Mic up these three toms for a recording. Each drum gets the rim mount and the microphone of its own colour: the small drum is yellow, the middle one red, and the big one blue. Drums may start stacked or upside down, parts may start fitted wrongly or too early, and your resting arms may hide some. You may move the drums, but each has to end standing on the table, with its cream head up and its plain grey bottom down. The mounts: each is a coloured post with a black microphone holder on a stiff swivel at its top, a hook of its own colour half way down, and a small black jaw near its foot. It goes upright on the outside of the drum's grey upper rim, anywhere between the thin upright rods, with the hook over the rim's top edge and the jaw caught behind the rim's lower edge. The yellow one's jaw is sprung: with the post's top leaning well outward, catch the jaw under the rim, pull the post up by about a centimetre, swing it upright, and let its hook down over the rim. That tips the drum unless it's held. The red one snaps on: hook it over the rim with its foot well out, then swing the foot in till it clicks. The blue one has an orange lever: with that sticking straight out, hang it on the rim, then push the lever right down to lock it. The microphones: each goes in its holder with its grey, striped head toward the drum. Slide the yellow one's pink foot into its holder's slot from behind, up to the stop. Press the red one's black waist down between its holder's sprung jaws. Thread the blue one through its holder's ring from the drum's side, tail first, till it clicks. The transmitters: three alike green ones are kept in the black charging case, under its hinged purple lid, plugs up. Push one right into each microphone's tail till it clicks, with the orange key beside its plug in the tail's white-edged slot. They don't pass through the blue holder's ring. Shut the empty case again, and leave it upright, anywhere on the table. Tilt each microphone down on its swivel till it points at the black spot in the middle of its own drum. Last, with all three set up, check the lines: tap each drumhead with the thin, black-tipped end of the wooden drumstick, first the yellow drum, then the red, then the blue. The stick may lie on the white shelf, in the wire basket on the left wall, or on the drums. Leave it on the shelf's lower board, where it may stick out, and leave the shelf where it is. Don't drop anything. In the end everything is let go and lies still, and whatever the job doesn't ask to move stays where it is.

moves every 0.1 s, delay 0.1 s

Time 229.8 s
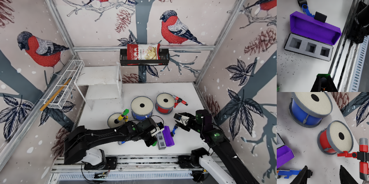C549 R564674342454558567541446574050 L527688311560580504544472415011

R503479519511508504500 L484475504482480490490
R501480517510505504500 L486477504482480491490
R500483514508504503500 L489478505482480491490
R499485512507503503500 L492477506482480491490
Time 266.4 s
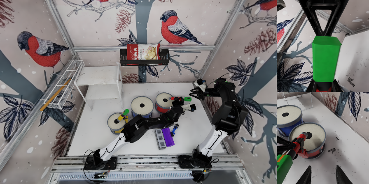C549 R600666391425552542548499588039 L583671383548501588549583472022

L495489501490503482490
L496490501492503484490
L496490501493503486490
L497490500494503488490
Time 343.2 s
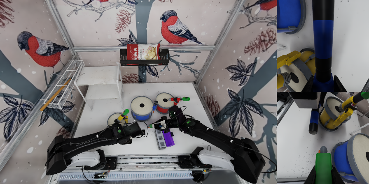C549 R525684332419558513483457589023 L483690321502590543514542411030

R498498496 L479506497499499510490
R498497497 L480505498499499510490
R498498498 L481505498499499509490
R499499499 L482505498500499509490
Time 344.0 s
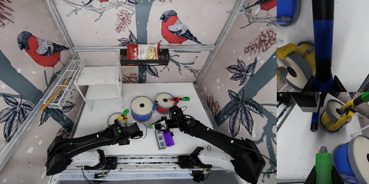C549 R525683331418557511483458589023 L477691320493591542512542410030

hold
hold
hold
hold
hold
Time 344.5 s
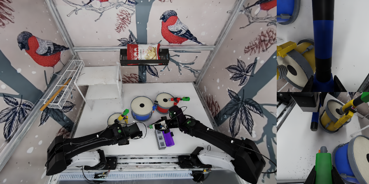C549 R525683331418557511483458589023 L477691320493590542511543410030

hold
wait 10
R504498499500498500490 L507497502501500496490
R508495498500497501490 L512495503502501492490
R511492497500496503490 L517493505503501489490
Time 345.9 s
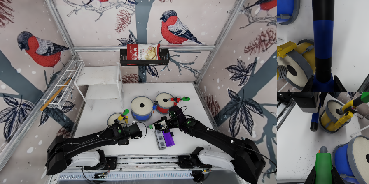C549 R526683332418556511482457589023 L478691321493590542511543410030

R513490495499495503490 L520491505503502486490
R508492493499495502490 L516492503502501489490
R507493491498494502490 L515493502501501489490
R506492492498494502490 L514494502501501490490
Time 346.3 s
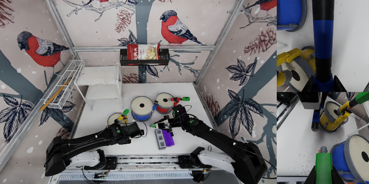C549 R529681332416554509481456588023 L482690322502589545514544412030

R508491493499495503490 L514494502501501489490
R505491495499496502490 L511494502501501491490
R502491495499496502490 L511495502501501491490
R500493495499497501490 L511496502501501492490
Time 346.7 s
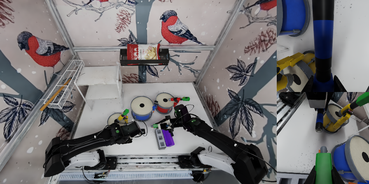C549 R531681331415552507480456587023 L485688323508588546516544412030

R500493497 L512495502501501491490
R500493498 L511495502501501491490
R500493498 L508496501501501492490
R499493499 L506498500501500494490
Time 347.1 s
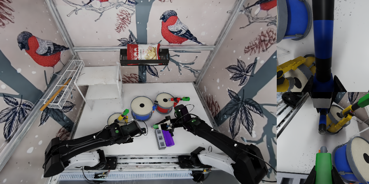C549 R531680330415552505479456587023 L487687323513587547518545412030

R499495500 L504500499500500496490
R500497499 L503501499500500497490
L503501499
L503501499
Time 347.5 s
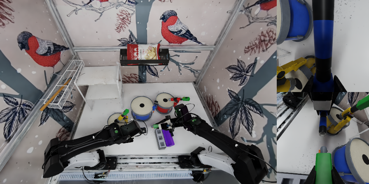C549 R531679330415552505478456587023 L487687324514587548519545413030

L502501499
hold
hold
hold
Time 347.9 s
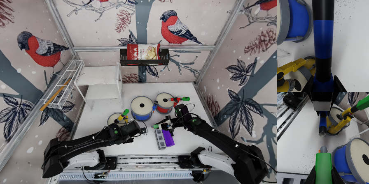C549 R531679330415552505478456587023 L488687323516586548519545413030

hold
hold
hold
R509500508503502501490 L499488502500501501490
R518500515507503502490 L498477503
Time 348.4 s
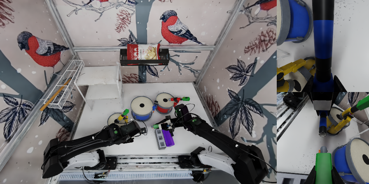C549 R531679331415552506479456587023 L488687323516586548519544413030

R521502522511505502490 L497462507501503503490
R517506521513504503490 L497452510502504503490
R512509520515504503490 L495450511502505505490
R507510513511502502490 L493469506500505507490
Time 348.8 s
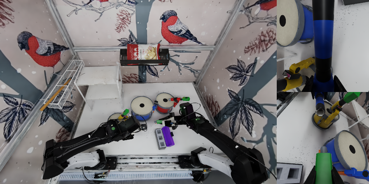C549 R538678339414548518487446583023 L489674327519585550520547414030

R507508516512503502490 L492473507500506509490
R507506520514504503490 L492472509499507511490
R510510524515505503490 L494461514501507510490
R507510518512504503490 L496468511501506507490
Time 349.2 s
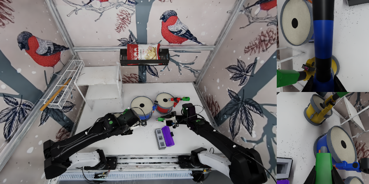C549 R541679345414543528493436576023 L488664331516585550514548414030

R507508520513504503490 L495471512501508508490
R507507522515505503490 L494473515500509510490
R510508526516506503490 L497465521501509511490
R508507519513505503490 L498472516501508508490
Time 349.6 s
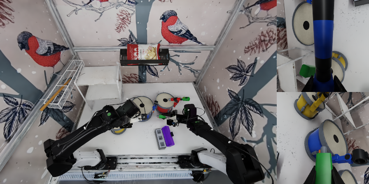C549 R543681350415538536498429570024 L487655335514585551509550414030

R508504521515505503490 L499479519501509509490
R508503522517506503490 L499484525501510511490
R511505526517507504490 L503481535502511512490
R509504519514506503490 L504485527502510509490
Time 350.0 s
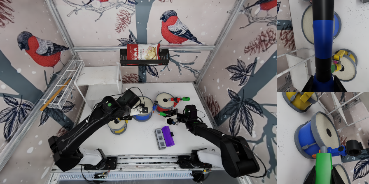C549 R546684358416530545504420560024 L488647345511584553499553415030

R508499521515506503490 L505494527502511509490
R507497522517507504490 L506503529502512509490
R509501525517508504490 L509505540503512509490
R509501518513507503490 L510503533503509507490
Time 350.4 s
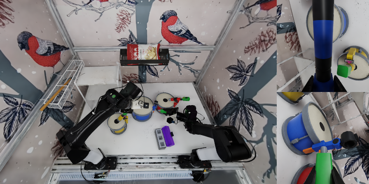C549 R548686365417522551508414550024 L489648354508585552488553416030

R503495515512507503490 L513505533504509505490
R497491514511507502490 L514508534505509504490
R493497515509507502490 L514513540506509504490
R494499512506506502490 L513511533505507503490
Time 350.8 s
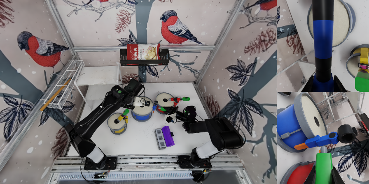C549 R548685368418515556511410541024 L491652363506584553479553418030

R498497510505506502490 L514518532504507503490
R501493508504506502490 L514523531504508503490
R501493506504505501490 L513529535503507504490
R501496505502504501490 L511525529502506504490
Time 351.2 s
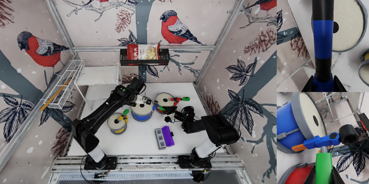C549 R547686370419514557512409539024 L494658371506583555473555421030

R501497504502504501490 L512522526503506503490
R501497504502503501490 L511518522503505502490
R501499502 L510518521503505502490
L509518520502504502490
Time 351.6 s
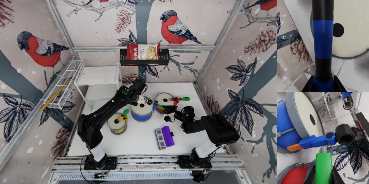C549 R547684371421511560514408536024 L497664377506582557469555423030

R500502500 L507516516501503502490
R500503499 L508512513
R500503498 L509509511
R500502498 L509508509
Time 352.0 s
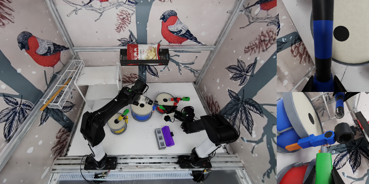C549 R547684371421511561515408536024 L498668380506582557467555423030

R500502498 L510507508
R500502498 L511504508502502501490
R500502498 L511503509
R500502498 L510501508
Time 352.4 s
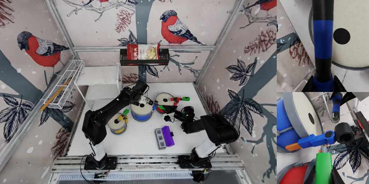C549 R547684371421511561515408536024 L499671381506583556466554423030

R500502498 L509500507
R500502498 L507497506
L506496506
L506496506
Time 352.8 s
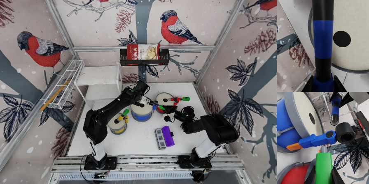C549 R547685371421512561515408537024 L500672382506583556466554423030

L506496506
L505496506
L503497504
L501498502
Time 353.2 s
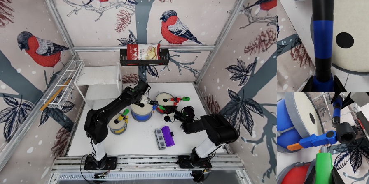C549 R547685371421512561515408537024 L502671383506582557465555424030

hold
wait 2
R494500501 L505498498501500499490
R489501502 L509497497502500499490
R490501502 L511497496
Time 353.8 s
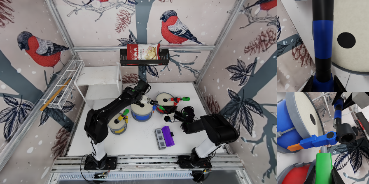C549 R545685370420512559514408537024 L503671383507581558464556425030

R496499504 L511498496502500498490
R501496507 L508499498
R501495507 L507500499501498498490
R501495506 L503501499500497499490
